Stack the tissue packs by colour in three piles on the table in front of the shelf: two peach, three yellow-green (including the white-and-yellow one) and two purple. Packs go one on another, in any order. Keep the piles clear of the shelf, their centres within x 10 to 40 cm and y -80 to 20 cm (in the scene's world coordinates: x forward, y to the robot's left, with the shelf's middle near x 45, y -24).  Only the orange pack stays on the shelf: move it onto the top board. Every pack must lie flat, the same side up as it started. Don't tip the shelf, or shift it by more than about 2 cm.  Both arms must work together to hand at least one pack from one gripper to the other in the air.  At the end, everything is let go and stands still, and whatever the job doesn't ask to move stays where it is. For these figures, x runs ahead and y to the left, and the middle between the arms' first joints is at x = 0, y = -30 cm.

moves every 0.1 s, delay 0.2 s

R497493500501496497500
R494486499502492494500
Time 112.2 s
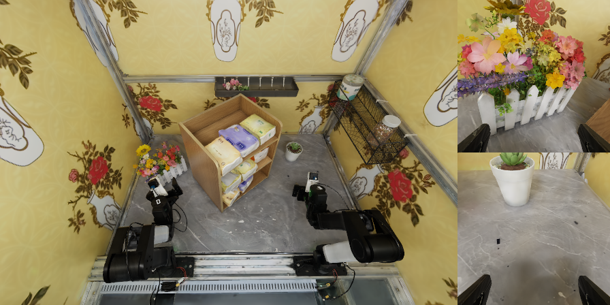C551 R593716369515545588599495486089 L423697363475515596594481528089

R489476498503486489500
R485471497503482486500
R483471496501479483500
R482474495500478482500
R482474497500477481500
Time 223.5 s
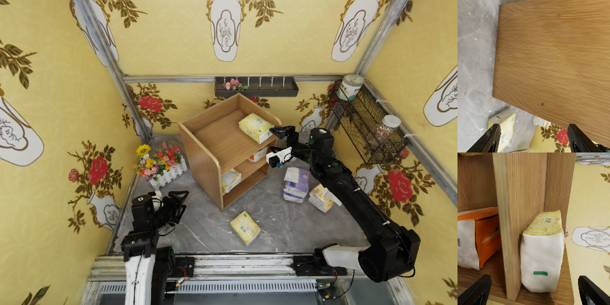C551 R540644379431524569483403516088 L456678332549547574526412539067

R503502500
R502499499
R501498499
R501498499
R501499499
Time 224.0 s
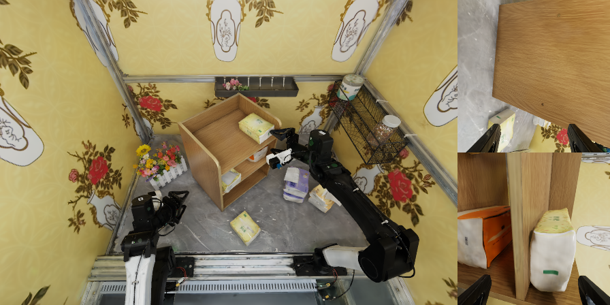C551 R541645379431524569483403517088 L456678332549547574526412539067

hold
hold
hold
hold
hold
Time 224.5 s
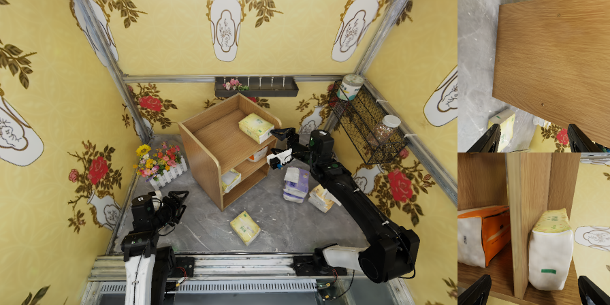C551 R541645379431524569482403516088 L456678332549547574526412539067

R496500506498500499500
R492499511498499498500
R488499516497499498500
R487500520496500497500
R486503518496500497500
R486504515496500497500
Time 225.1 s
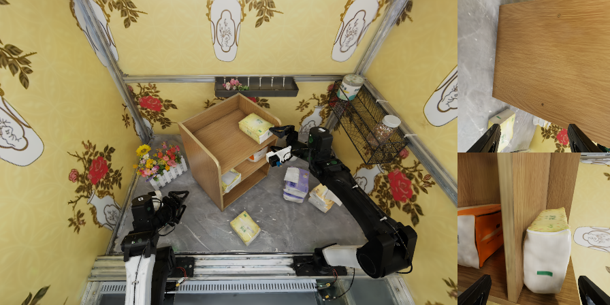C551 R540644382431525568481403516088 L456678332549547574526412539067

R488505514496501497500
R488505515496501497500
R488508515496501498500
R488511515497501498500
R490520512497501498500
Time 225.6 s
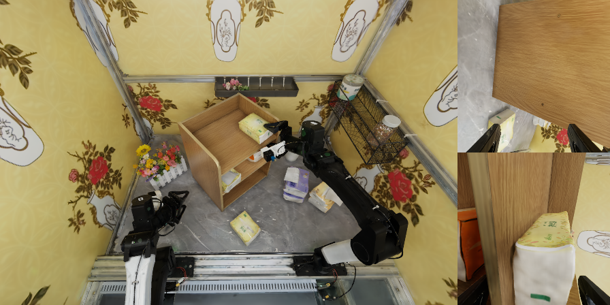C551 R535644387431528567479404518088 L456678332549547574526412539067

R492525510
R496524506
R499525503
R505528495498501500500
R511532488497502501500
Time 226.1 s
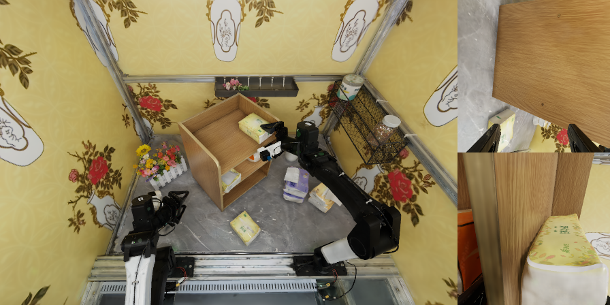C551 R534648389431526568479403515088 L456678332549547574526412539067

R515534482496501501500
R516537481494501501500
R516533483493500501500
R515530483491500501500
R510517488486500497485
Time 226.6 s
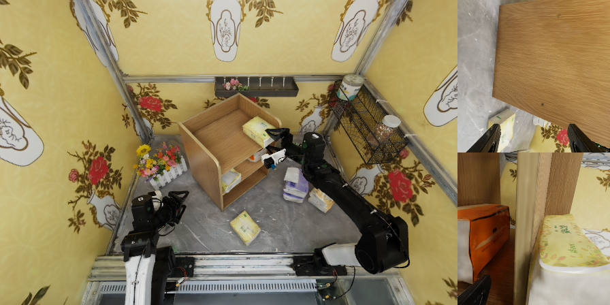C551 R539648383430514570484401504089 L456678332549547574526412539067

R506504493482500494485
R502500498479500490460
R501501500478501488460
R499504502482501491460
R498508502486501493460
